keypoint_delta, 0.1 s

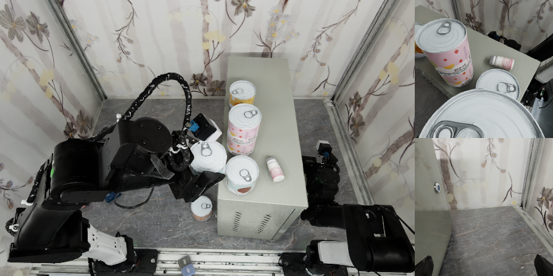R 353 762 465, 14 8 99, 99 3 -15, 94. L -9 444 242, 73 56 39, 47 0 -88, 74. Camera 926, -2 83 56, 100 2 0

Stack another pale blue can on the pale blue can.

R500500500500499500500500500 L551501508493498514508499486
